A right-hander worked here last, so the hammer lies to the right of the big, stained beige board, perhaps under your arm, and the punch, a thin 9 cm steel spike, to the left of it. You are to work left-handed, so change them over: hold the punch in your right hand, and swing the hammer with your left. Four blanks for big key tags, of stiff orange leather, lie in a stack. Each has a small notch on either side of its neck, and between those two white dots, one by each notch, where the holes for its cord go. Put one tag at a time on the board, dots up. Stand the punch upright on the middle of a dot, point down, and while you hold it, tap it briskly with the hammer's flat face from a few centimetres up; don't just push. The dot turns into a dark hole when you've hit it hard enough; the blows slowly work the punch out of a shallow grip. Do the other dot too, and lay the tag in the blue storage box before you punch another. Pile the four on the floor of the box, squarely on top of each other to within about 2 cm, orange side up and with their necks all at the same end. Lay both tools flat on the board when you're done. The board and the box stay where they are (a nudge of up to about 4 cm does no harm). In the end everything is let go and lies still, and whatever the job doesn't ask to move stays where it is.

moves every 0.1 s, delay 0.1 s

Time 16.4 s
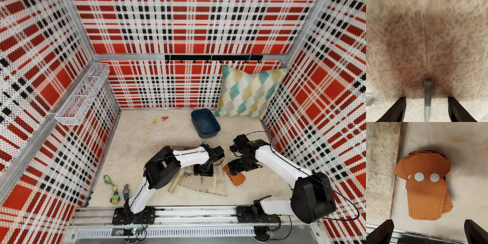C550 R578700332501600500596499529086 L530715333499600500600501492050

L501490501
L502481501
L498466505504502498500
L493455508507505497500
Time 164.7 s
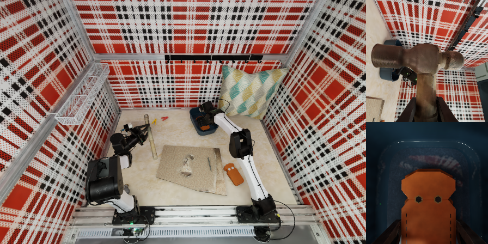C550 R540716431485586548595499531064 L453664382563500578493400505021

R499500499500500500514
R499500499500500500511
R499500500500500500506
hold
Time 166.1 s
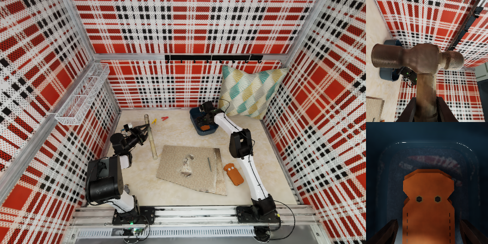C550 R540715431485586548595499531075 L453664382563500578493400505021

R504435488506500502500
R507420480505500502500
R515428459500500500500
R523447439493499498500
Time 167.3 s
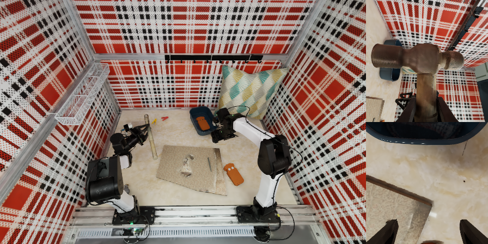C550 R561698375495598519594499534075 L453664382563500578493400505021

R531508419491498497500
R531509420491499497500
R531510420491499497500
R530511420490498497500
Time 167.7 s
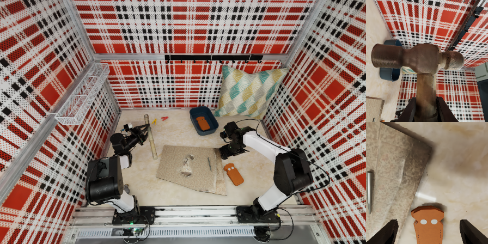C550 R571702350498600508594499535075 L453664382563500578493400505021

R525509434492498497500
R520507447493498498500
R512503468496499499500
R508501481497499499500
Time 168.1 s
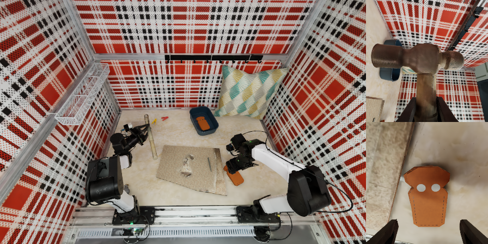C550 R577705334500600502593499537075 L453664382563500578493400505021

R505500488
R504500489
R504500489
R504500489
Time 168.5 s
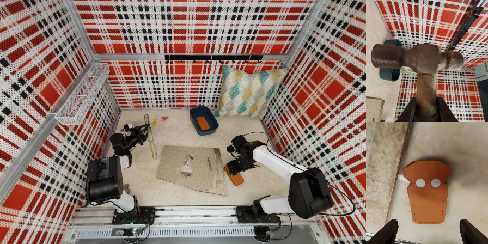C550 R577705334500600502593499537075 L453664382563500578493400505021

R504500490
R503499493
R501499496
hold
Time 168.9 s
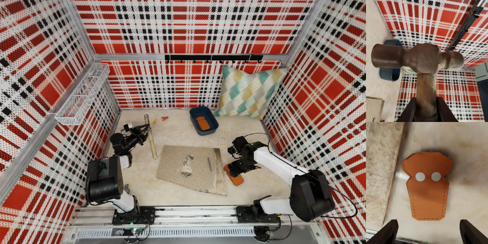C550 R578704332501600500593499537075 L453664382563500578493400505021

hold
hold
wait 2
R499507503500500500508
R498514506500500500508
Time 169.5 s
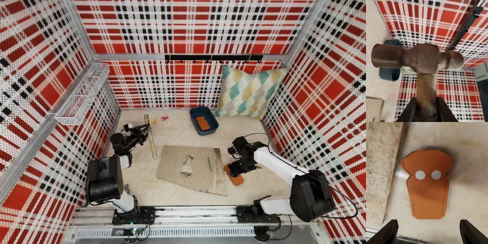C550 R579705331501600500593499537078 L453664382563500578493400505021

R497524509501499500505
R495531513
R496529512
R496523512
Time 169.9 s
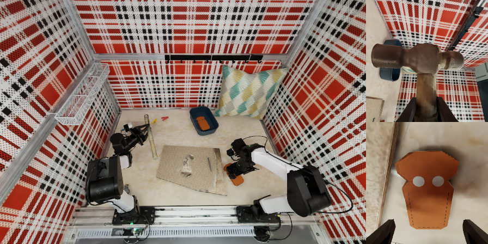C550 R578712332502600498593499537082 L453664382563500578493400505021

R497515511503499501500
R497512509
R498508507
R498506505
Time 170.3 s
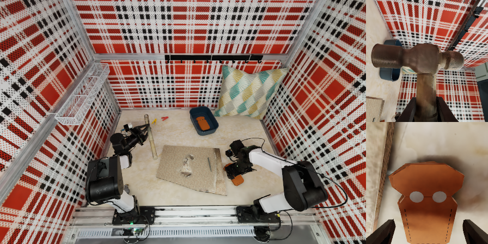C550 R578715333501600500593499538082 L453664382563500578493400505021

R499505503
R499505502
R499505502
R499504502
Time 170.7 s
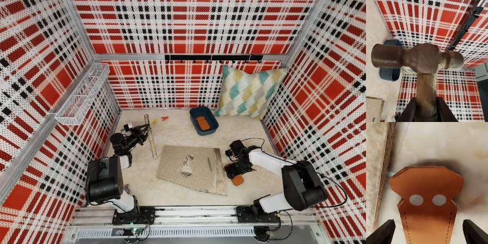C550 R578716334501600501593499538082 L453664382563500578493400505021

R500504502
R500502502
hold
hold
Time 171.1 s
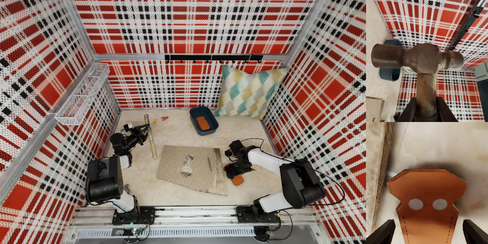C550 R578717334501600501592499538082 L453664382563500578493400505021

hold
hold
R500500500500500500495
R500500500500500500495
R500500500500500500492
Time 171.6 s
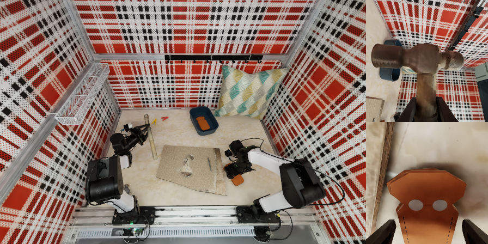C550 R578717334501600501592499538078 L453664382563500578493400505021

R500500500500500500492
R500500500500500500492
R500500500500500500492
R500500500500500500492
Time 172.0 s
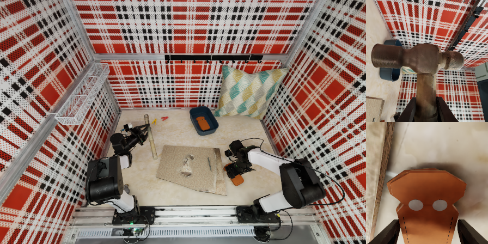C550 R578717334501600501592499538066 L453664382563500578493400505021

R500500500500500500492
R500500500500500500492
R500500500500500500495
R500500500500500500495
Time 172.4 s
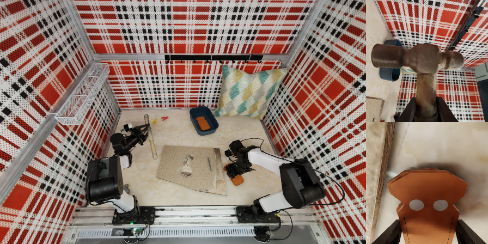C550 R578717334501600501592499538064 L453664382563500578493400505021

R500500500500500500506
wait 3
R500492500
R500484500
R499466500
R498450502501501500500
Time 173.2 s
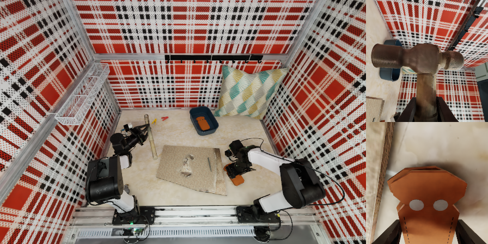C550 R578715334501600499592499539064 L453664382563500578493400505021

R479452509502510500500
R462464512500518500500
R443483515497528500500
R435496519496536499500
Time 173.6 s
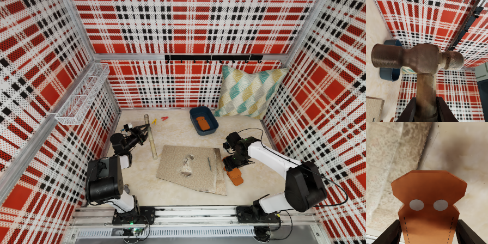C550 R566702340500600502595500531064 L453664382563500578493400505021

R429500524497542499500
R426499527500545500500
R426497529501546500500
R428497528500547500500
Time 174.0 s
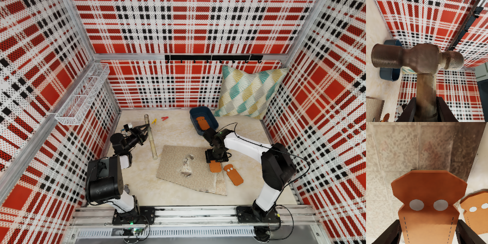C550 R540704349501600501600499497064 L453664382563500578493400505021

R429498527499546500500
R430499524498546499500
R438502519498542498500
R445505515497539498500
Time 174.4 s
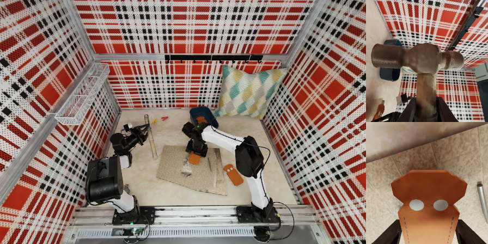C550 R513705361498600503591503458064 L453664382563500578493400505021

R470515504496529497500
R490524498496520496500
R505524492495512495500
R505520494497507497500
